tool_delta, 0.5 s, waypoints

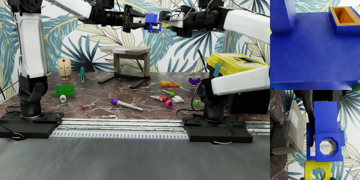R 132 30 863, -58 10 81, 11 -97 21, 28. L 48 17 894, 96 4 -26, 9 -98 18, 26. Camera 354, 0 32 95, 100 0 0

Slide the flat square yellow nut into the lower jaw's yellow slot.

R498499500499494503498 L500500500500500500474
